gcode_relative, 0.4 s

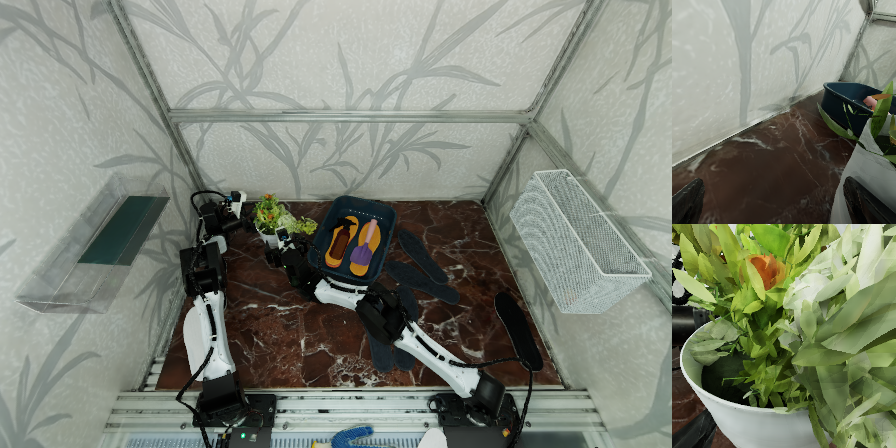R 501 241 71, 91 41 -8, 41 -91 1, 93. L 634 332 69, 59 -81 -8, -78 -59 21, 93. Camera -115 52 889, 64 0 -77, 0 -100 0

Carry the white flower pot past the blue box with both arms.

T1 G91 G1 X0.5 Y-0.4 Z0.5 A0.2 B0.0 C-0.1 S93.7
T2 G91 G1 X-2.7 Y-7.8 Z-1.8 A0.1 B0.1 C-1.4 S93.3
